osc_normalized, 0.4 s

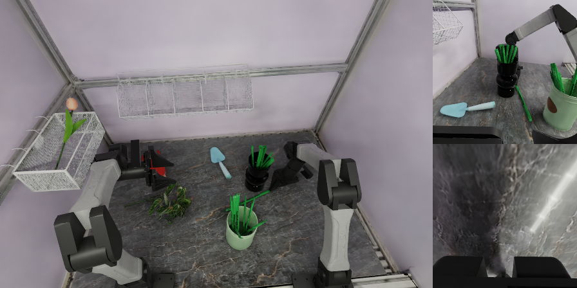R 364 -188 15, -17 29 -94, -92 -39 5, 4. L 317 217 221, 26 -95 -18, -96 -27 2, 74. Camera -96 43 858, 66 1 -75, 0 -100 -2

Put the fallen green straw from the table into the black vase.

[-0.001, -0.008, 0.003, 0.004, -0.010, 0.002, 0.94, 0.000, 0.000, 0.000, 0.000, 0.000, 0.000, -0.99]
